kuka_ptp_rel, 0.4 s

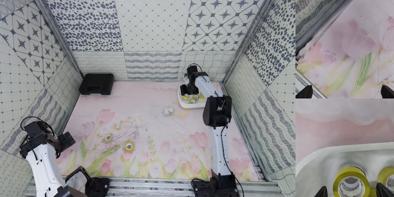R joints 5 143 131 -57 0 -1, 568 -245 57, 35 3 -94, 11 -99 0, 59. L joints 43 49 41 -58 0 1, 146 443 132, 30 28 -91, 69 -73 0, 93. Camera -91 -11 805, 63 4 -77, 3 -100 -3

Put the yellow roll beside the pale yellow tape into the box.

R: PTP_REL {A1 0.76, A2 -0.37, A3 14.34, A4 -14.85, A5 0.60, A6 0.39}
R: GRIP(58.5)
